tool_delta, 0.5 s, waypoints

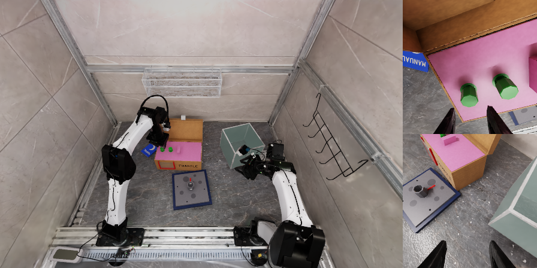R 192 705 401, -61 65 46, 61 1 79, 50. L -216 750 546, 3 100 2, 95 -3 -32, 36. Camera 905, 1 76 65, 100 -1 0

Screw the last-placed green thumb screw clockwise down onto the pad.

R500500500 L503497523503497501499
